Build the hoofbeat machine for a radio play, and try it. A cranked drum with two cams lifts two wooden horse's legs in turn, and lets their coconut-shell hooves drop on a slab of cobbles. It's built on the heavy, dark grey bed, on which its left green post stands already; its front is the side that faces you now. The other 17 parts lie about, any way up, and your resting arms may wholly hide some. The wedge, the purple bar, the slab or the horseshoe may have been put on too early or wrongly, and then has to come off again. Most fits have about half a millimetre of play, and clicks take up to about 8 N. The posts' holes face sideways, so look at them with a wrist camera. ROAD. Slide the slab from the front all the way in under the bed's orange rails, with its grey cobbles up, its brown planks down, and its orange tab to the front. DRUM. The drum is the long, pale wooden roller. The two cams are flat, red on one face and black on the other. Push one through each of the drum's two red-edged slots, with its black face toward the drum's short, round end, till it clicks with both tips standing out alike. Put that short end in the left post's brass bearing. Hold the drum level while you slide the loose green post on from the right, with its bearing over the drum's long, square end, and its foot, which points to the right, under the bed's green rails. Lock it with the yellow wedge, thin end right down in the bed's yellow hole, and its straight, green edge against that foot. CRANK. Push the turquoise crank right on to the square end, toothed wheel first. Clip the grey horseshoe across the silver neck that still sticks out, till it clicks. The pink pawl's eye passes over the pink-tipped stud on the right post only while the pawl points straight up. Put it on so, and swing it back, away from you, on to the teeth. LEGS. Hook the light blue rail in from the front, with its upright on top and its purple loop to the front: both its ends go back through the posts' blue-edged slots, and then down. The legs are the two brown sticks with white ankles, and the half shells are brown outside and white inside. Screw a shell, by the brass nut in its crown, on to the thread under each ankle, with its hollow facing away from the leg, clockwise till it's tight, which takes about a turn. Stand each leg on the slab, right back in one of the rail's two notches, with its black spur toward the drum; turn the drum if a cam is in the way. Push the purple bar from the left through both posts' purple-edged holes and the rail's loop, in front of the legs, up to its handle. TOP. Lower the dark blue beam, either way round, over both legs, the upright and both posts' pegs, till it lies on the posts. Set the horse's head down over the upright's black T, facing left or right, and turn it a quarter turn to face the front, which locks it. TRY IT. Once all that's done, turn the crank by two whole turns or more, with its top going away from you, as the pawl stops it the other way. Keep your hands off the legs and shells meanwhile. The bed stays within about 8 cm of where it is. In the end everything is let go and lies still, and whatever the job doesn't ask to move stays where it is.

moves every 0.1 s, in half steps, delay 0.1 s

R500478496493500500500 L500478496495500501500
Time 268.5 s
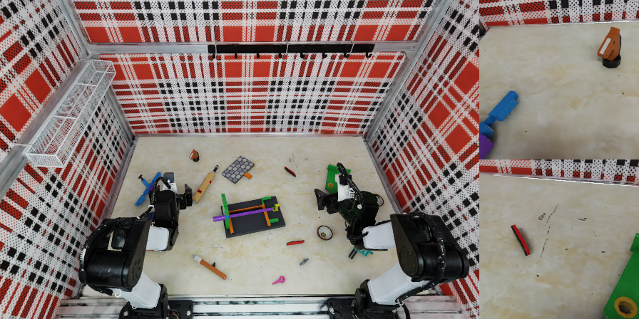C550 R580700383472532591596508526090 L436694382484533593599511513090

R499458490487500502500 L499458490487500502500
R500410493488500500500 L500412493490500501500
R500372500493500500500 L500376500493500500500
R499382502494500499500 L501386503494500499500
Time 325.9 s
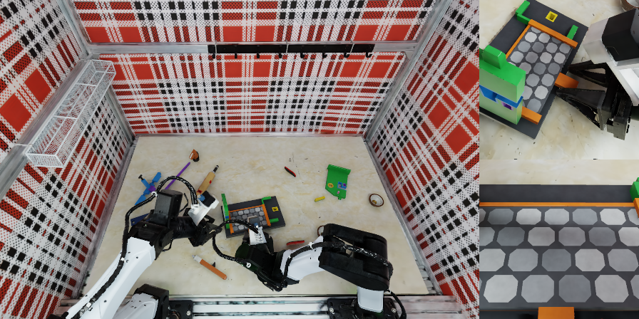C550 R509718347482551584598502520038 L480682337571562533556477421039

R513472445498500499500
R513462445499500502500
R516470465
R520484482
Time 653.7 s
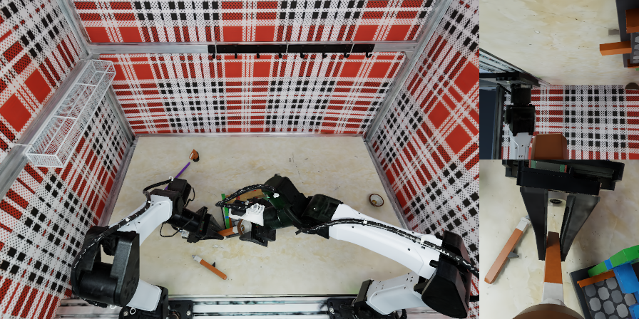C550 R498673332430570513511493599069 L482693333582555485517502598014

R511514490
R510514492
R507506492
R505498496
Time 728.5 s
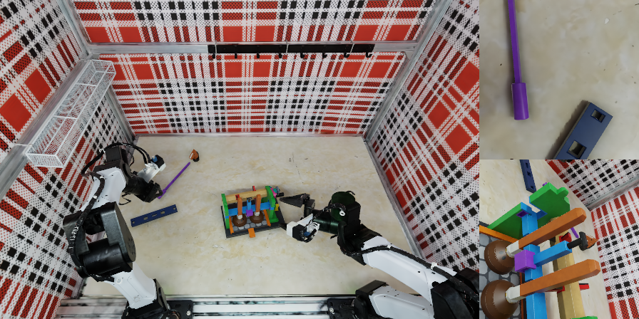C550 R526677348411527536502423564078 L422692377527588539582500443043

L453554533505482503500
L476550525503488502500
L490550522499492502500
L493536517499494502500
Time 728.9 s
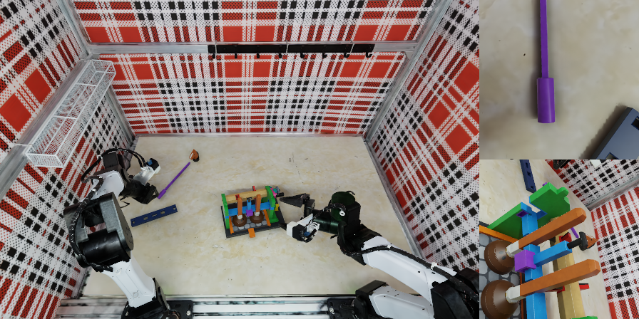C550 R526677348411527536502423564078 L417701380526588541585500448043

L495524513
L492512509501494503500
L491508507
L493510505
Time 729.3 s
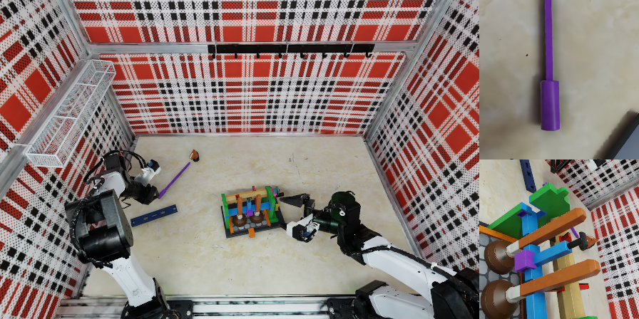C550 R526677348411527536502423564078 L417703381525587541586499449043

L494510503
L494510503
L496508502
L497504501
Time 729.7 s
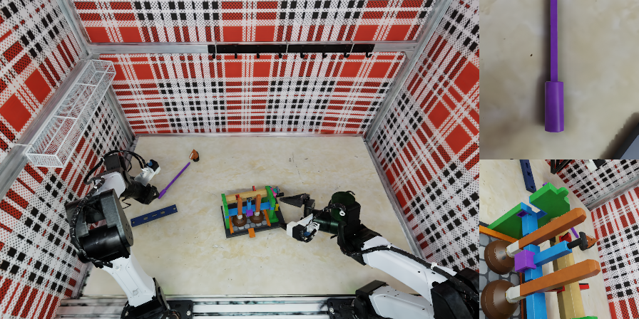C550 R526677348411527536502423564078 L416704382524588542587500450043

hold
hold
hold
hold
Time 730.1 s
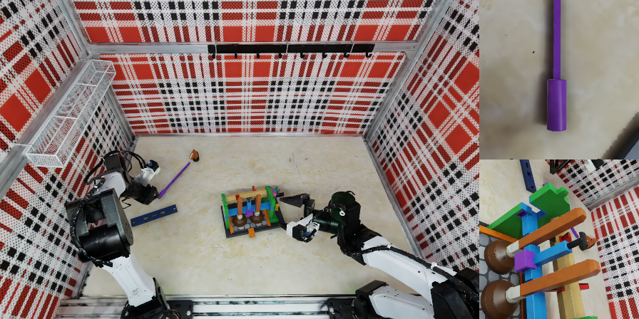C550 R526677348411527536502423564078 L416705382523588541587500451043

L503514511
L507532520503500502500
L510546527
L512552528
L507544527
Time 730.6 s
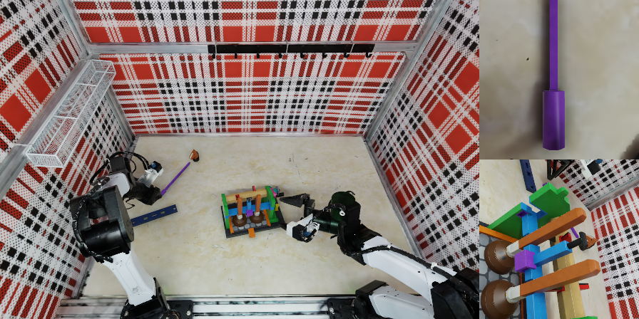C550 R526677348411527536502423564078 L418711384524588541587500450043

L504534525
L503528518503498499500
L505526515
L504518509500500500491
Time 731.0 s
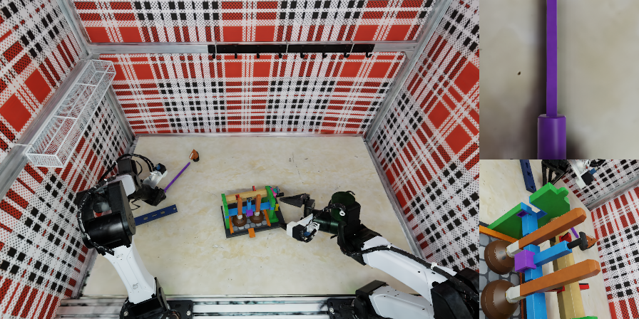C550 R526677348411527536502423564078 L419717387524588541587500450043

L501510505500500500491
L501502503502500501495
hold
hold
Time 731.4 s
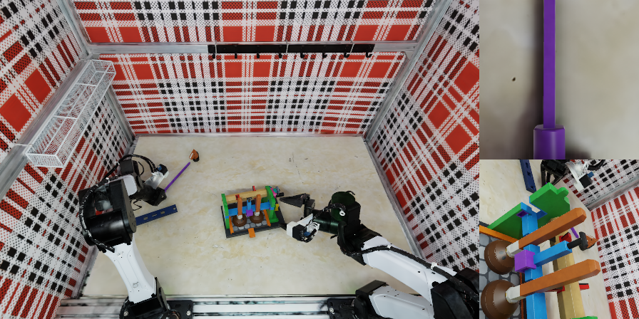C550 R526677348411527536502423564078 L420718387524588541587500450035

hold
hold
hold
hold
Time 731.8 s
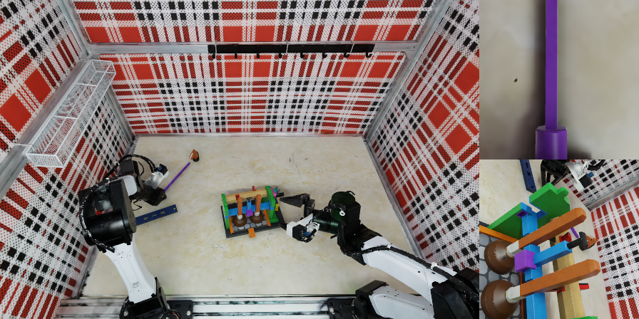C550 R526677348411527536502423564078 L419718388523588542587500450035

hold
L499498502500500500465
L499498502500500500465
L499498502500500500485
L500498500500500500485
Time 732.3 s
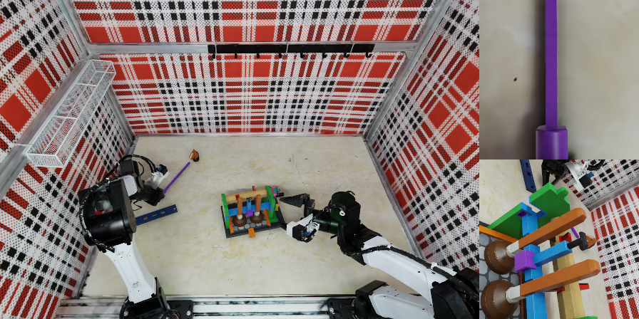C550 R526677348411527536502423564078 L419718387523588541587500450016

L500498500500500500485
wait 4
L501470494497500498490
L503440490495500497490
L504412489495500497490
L502390492
L500396493502504501490
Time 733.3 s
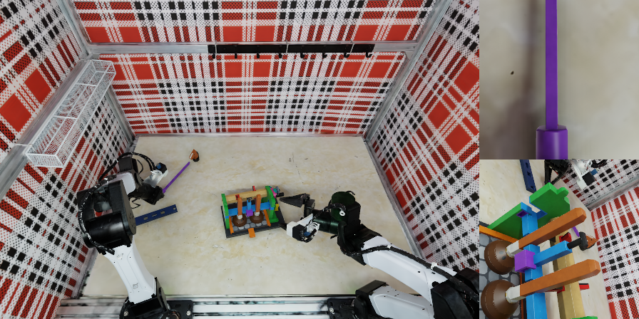C550 R526677348411527536502423564078 L420713386524589539587498451016

L500414488502508501490
L505448459498524503490
L511468437497538505490
L525474394497564505490
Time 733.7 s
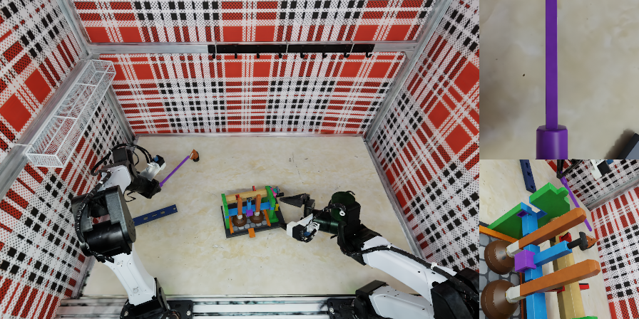C550 R526677348411527536502423564078 L420702384524589538584500446016

L535476356496582502490
L551478326495596497490
L561476316499602490490
L566476332502594485490
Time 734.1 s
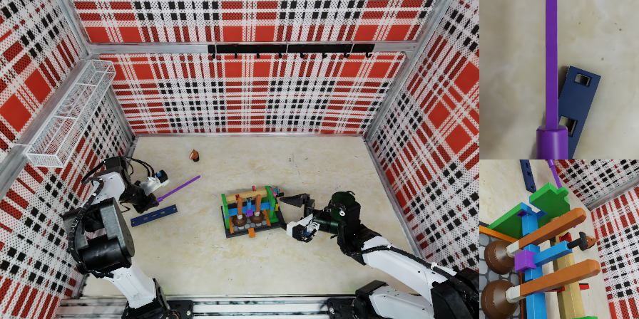C550 R526677348411527536502423564078 L424700365532591525560501420016

L565476350505584480490
L556480389505562480490
L547484419504544481490
L546494448500524484490
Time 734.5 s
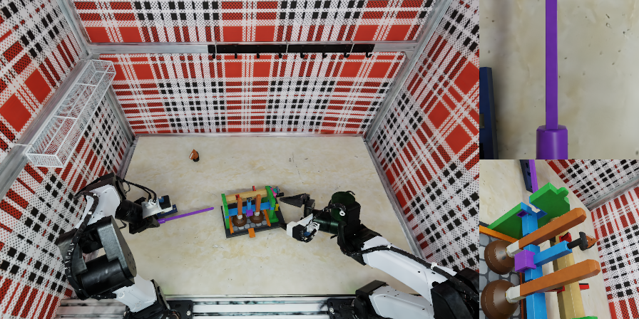C550 R526677348411527536502423564078 L431697344542590513525503403016

L548504470498512487490
L539502481496506486490
L529498489498502487490
L518494492499498490490
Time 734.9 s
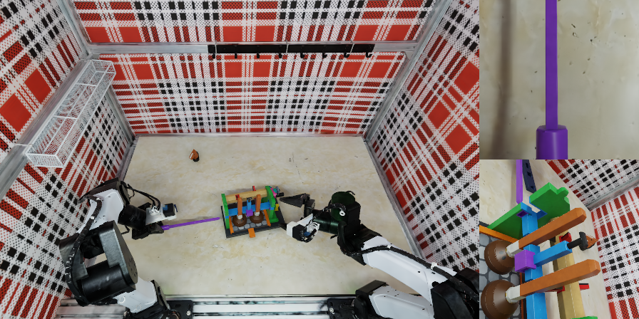C550 R526677348411527536502423564078 L434698341544589510519502402016

L517494491499498490490
L518494490497498489490
L516494489497498489490
L515494490496498491490
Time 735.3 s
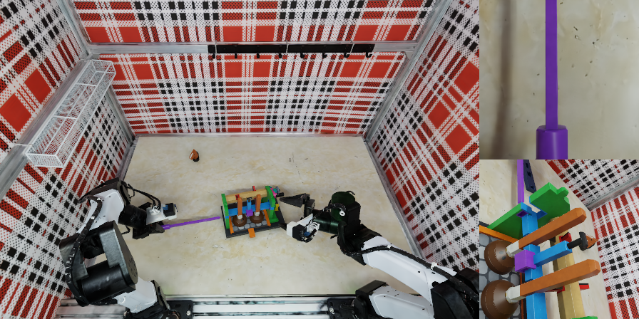C550 R526677348411527536502423564078 L435698341545589511519503402016

L512494488497500494490
L508496491496500495490
L505498491
L503500495
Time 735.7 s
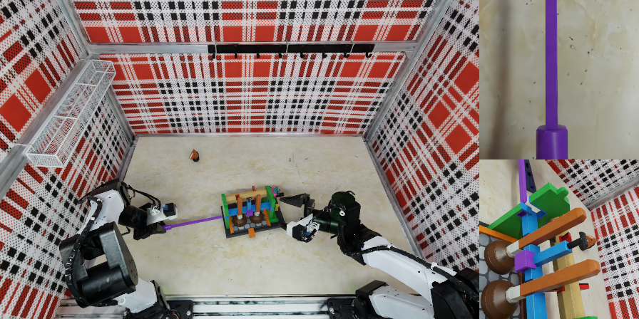C550 R526677348411527536502423564078 L436697340548587511520501402016

hold
hold
hold
hold
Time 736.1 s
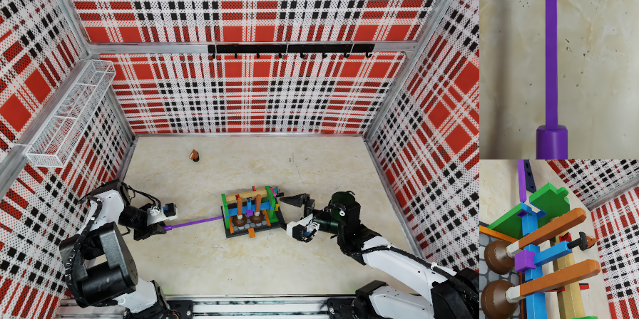C550 R526677348411527536502423564078 L436697340548587510520500402016

L503502502
L505502503
L508502502
L509502505
L506500506
L503500506
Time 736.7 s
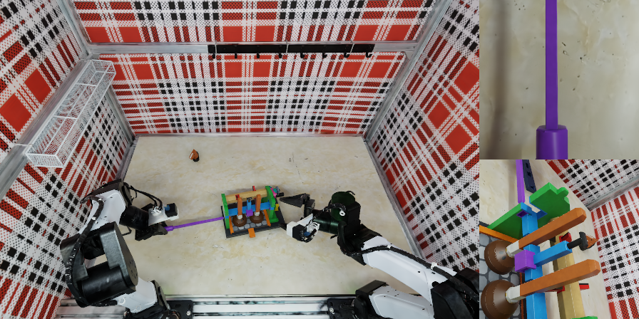C550 R526677348411527536502423564078 L437698339548587509520499402016

L499500506
L499500506
L498498508
L498498508
L498498508
L499500506
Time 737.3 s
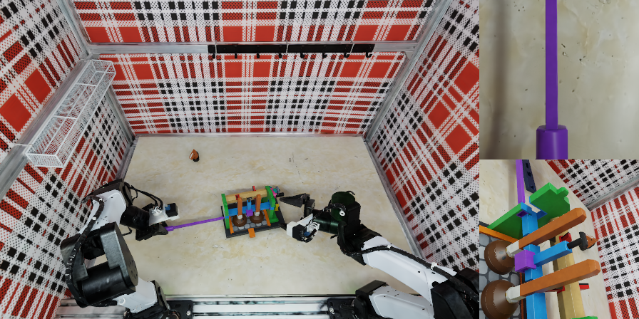C550 R526677348411527536502423564078 L438698340548587509520499402016

L499500506
hold
hold
hold
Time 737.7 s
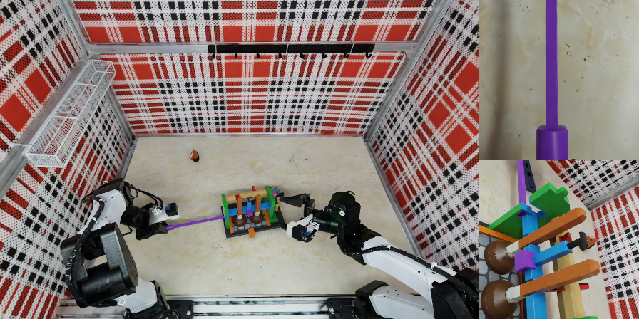C550 R526677348411527536502423564078 L438698340548587510520500402016

hold
L503500499
L504500500
L506500501
L506500501
L506500501
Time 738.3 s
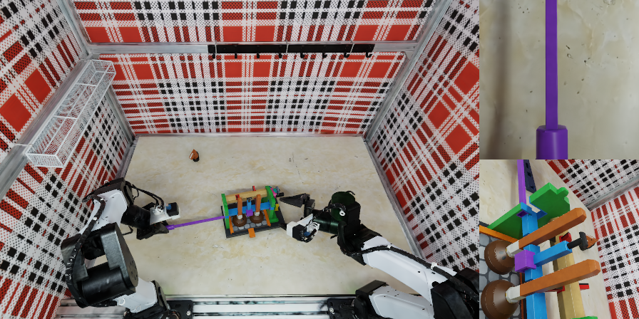C550 R526677348411527536502423564078 L438698341548587510520500402016

L509500501
L509500501
L509500501
L504500500
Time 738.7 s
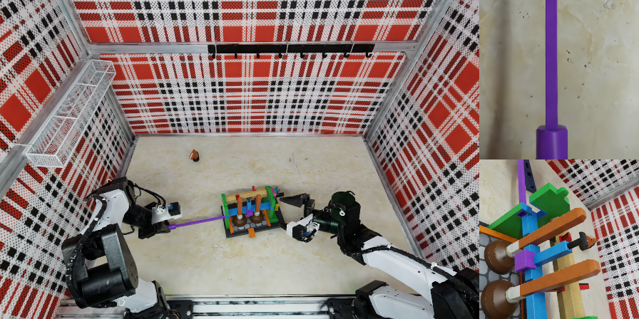C550 R526677348411527536502423564078 L440697341548587510519500402016

hold
hold
hold
L512500503
L521500503
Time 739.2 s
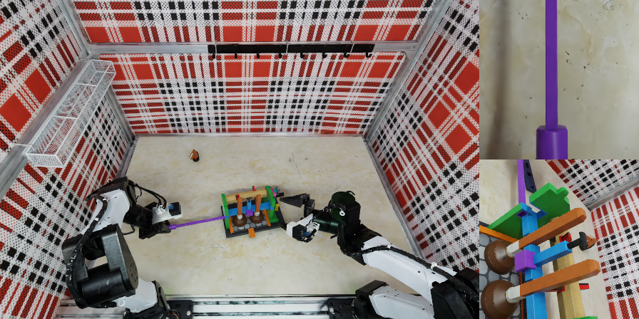C550 R526677348411527536502423564078 L440698341548587509519500402016

L528500507
L528500507
L530500508
L531500507
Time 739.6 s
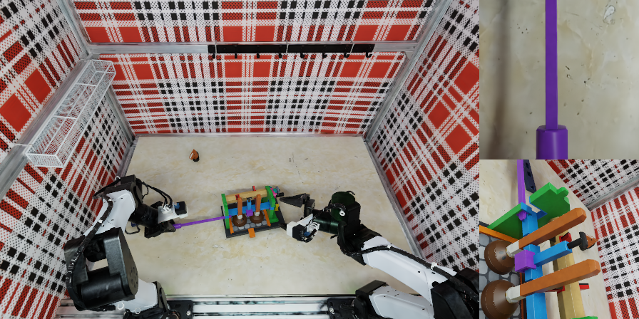C550 R526677348411527536502423564078 L444697342547588510519501402016

L531498507
L531498507
L530498508
L530498508
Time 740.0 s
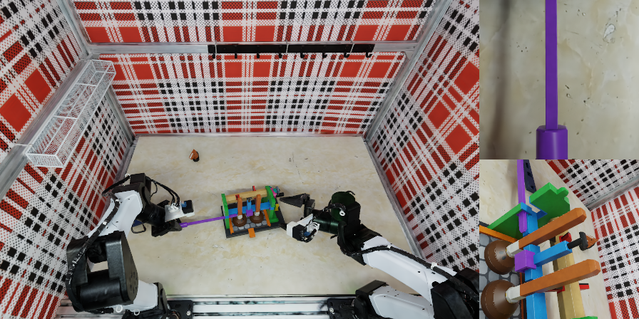C550 R526677348411527536502423564078 L450697342547588509519500402016

L530498508
L528498507
L520498505
L511498504
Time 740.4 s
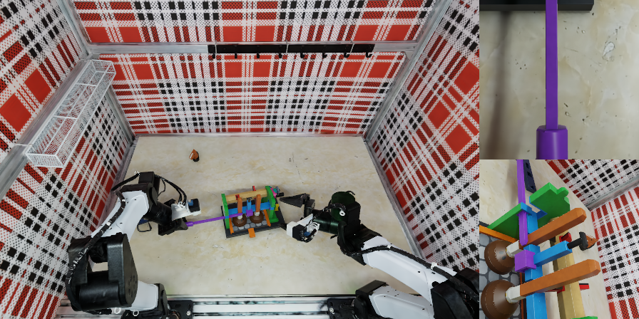C550 R526677348411527536502423564078 L455697343547588509520499402016

L503498502
hold
hold
hold
hold
L502498504
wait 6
L507498504
L511498504
L516498505
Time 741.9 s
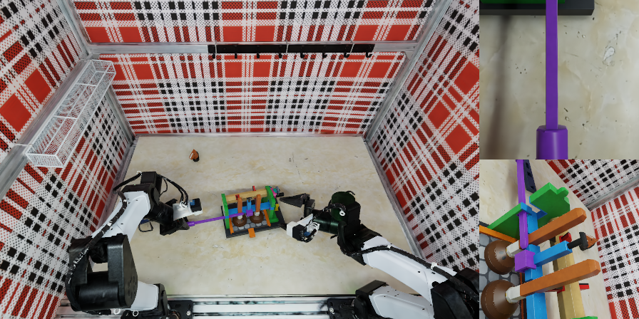C550 R526677348411527536502423564078 L455697343547588509520500402016

L516498505
L517498503
L517498503
L519500504
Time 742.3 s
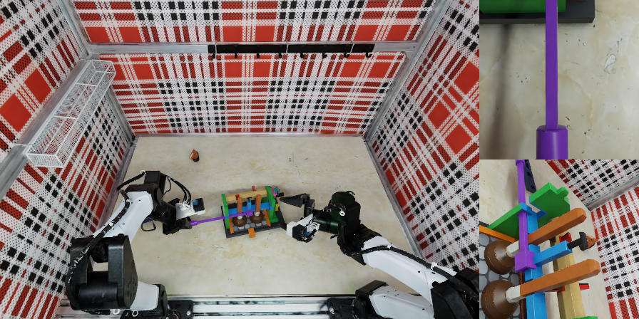C550 R526677348411527536502423564078 L458698344547588510519500402016

L517498503
L512498503
L506498501
L503498502
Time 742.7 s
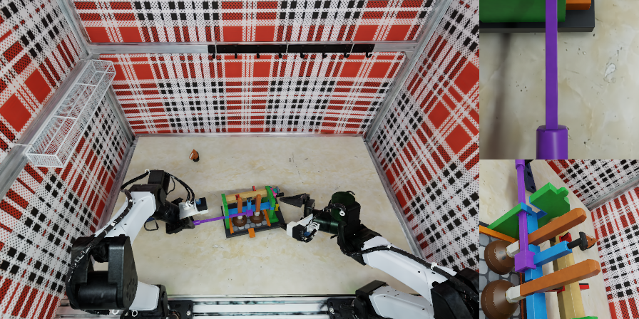C550 R526677348411527536502423564078 L459698344547588509520500402016

hold
hold
hold
hold
hold
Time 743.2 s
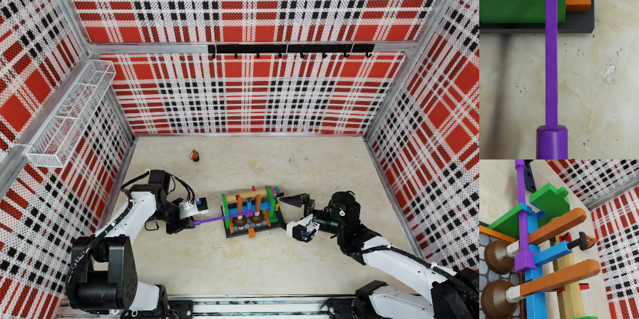C550 R526677348411527536502423564078 L460698344547588509520500402016

hold
L510498503502500501509
L518498506
L525500508
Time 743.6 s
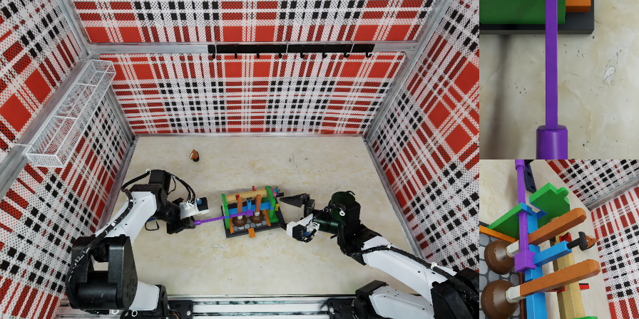C550 R526677348411527536502423564078 L461698345547588509520500402016

L525500508
L526500506
L528500507
L528500507
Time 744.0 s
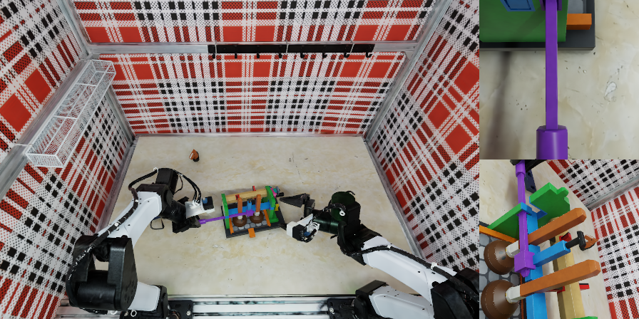C550 R526677348411527536502423564078 L465697345547588510520501402016

L530500508
L530500508
L530502508
L532502509
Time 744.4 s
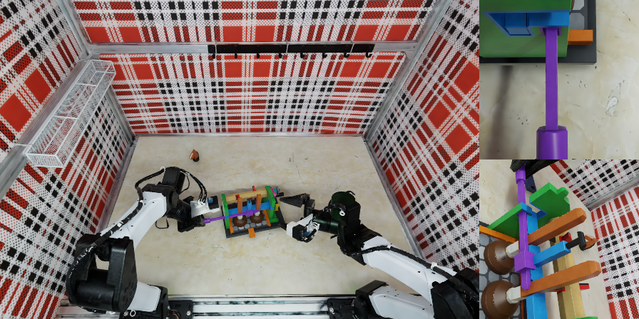C550 R526677348411527536502423564078 L469697346547588511520502402016

L532500509
L528500507
L526502506
L526502506
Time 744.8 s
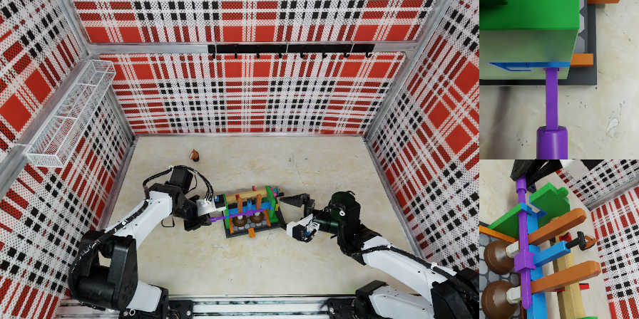C550 R526677348411527536502423564078 L474697347548587511520502402016

L528502507
L528502507
L528502507496498502500
L525500508497500501500
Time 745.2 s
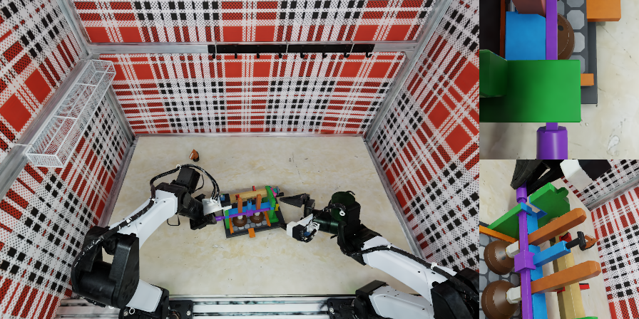C550 R526677348411527536502423564078 L479697348548587511520501402016

L524496510498500499500
L519496507
L517496507
L509496505
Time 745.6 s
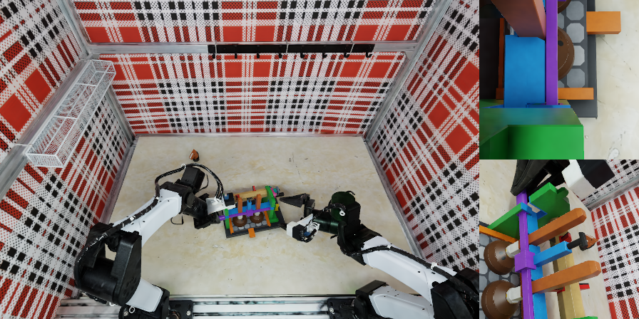C550 R526677348411527536502423564078 L481698349549587511520501402016

L509496505
L509496505
L509496505
L506496506
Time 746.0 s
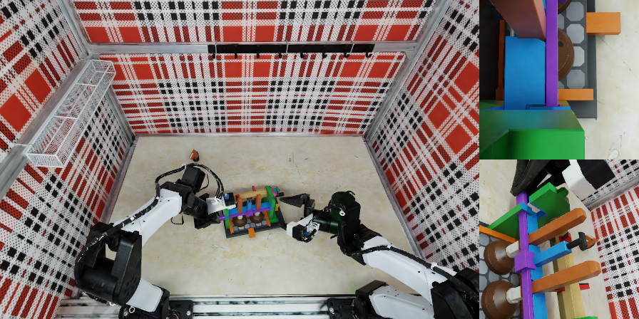C550 R526677348411527536502423564078 L481698349549587510520501402016

L506496506
L506496506
L507496504
L506496506
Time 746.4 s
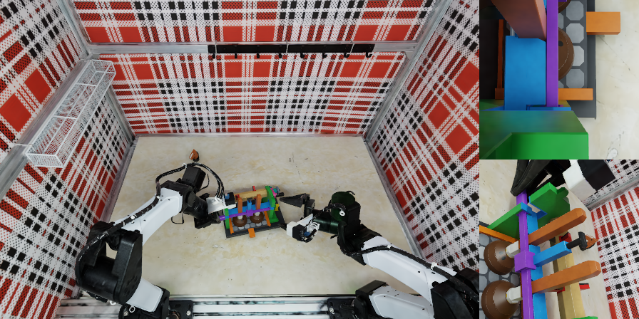C550 R526677348411527536502423564078 L481698349548587510520500402016

L500498504503500499490
L495500501502498501490
L495500501502498501520
L495500501502498501520
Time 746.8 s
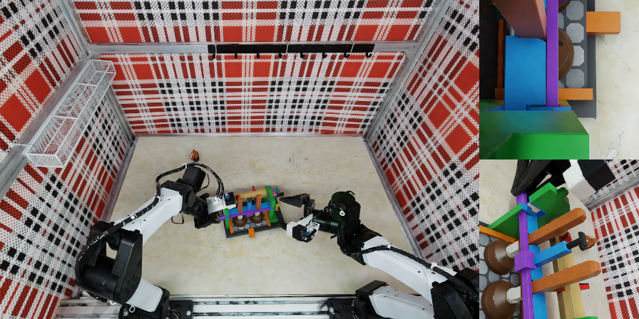C550 R526677348411527536502423564078 L481698349548587510520500402018

L494500503502498501515
L486504508504496505500
L484504507503496506500
L487504506503498506500
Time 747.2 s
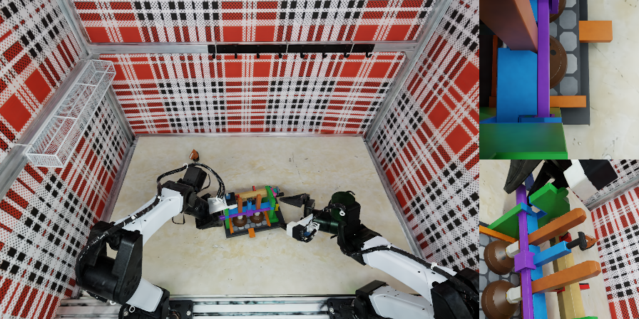C550 R526677348411527536502423564078 L483697348550586508520498402034

L473486498500498507500
L462466489499500506500
L458452492500500504500
L465446496502500504500
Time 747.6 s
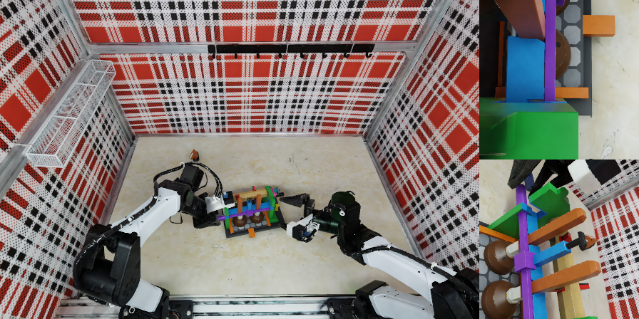C550 R526677348411527536502423564078 L479693349549586511522500402034

L477468491
L487488486495504504500
L490502485494504503500
L493502489495504504500
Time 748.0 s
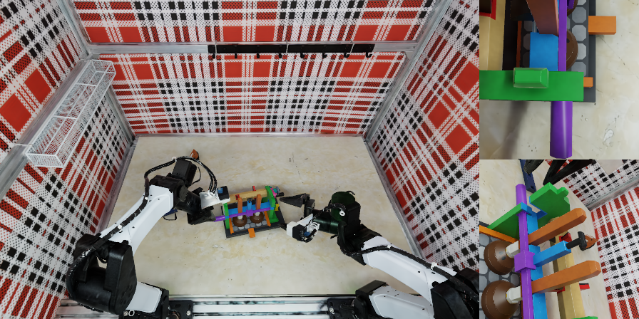C550 R526677348411527536502423564078 L477689349549586512522502402034

L494502494
L494502494
L495502497
L497502498
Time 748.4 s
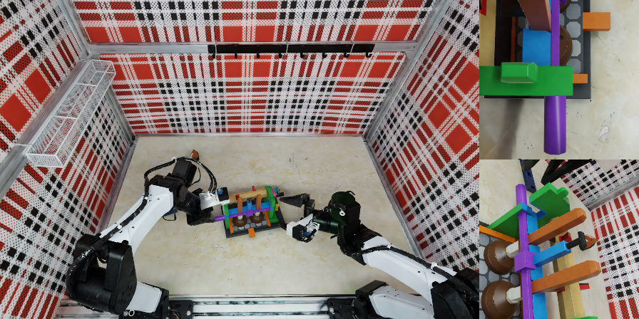C550 R526677348411527536502423564078 L476689348549587511520501402034

hold
hold
L499504502
L499504502
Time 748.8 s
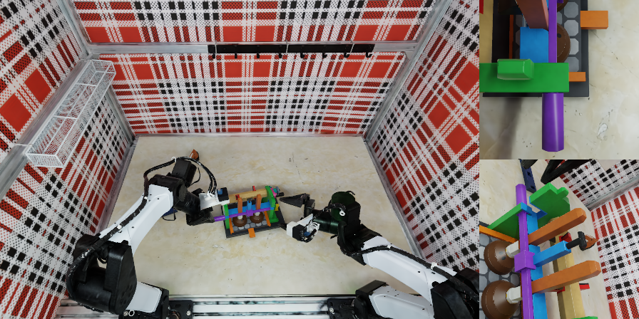C550 R526677348411527536502423564078 L476688347548587510520500402034

hold
hold
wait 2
L469506505501498503523
L440512511502498508523
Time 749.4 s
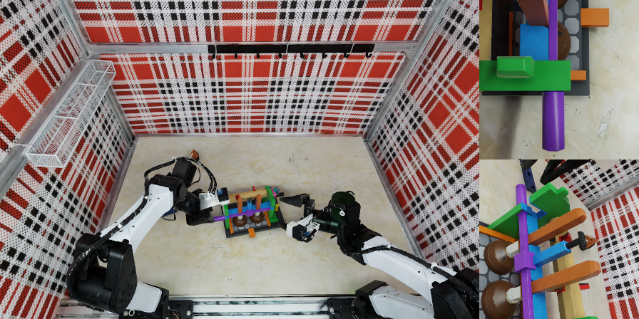C550 R526677348411527536502423564078 L475689348548587510520501402045

L398520517502496513512
L373526516500498516500
L359528515500498516500
L358528517498500515500
